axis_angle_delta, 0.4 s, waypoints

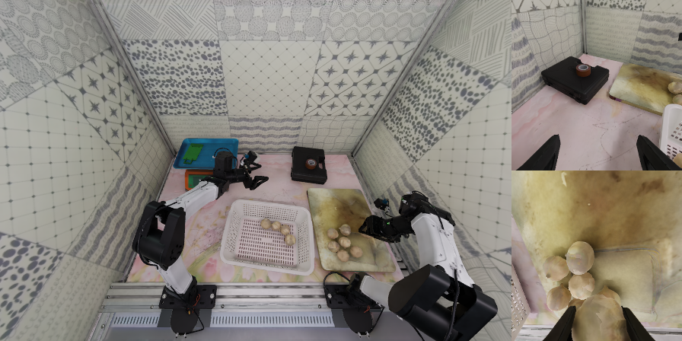R 193 -380 126, 19 20 -96, -26 -93 -24, 43. L 420 30 214, 35 -89 -27, -93 -37 2, 75. Camera -46 60 799, 63 0 -77, 0 -100 0

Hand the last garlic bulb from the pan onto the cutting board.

right position: 0.9 -0.5 -2.6; rotation: -0.12 -0.39 0.91 16.3; gripper: 3.7
left position: 0.0 0.0 0.0; gripper: 7.5
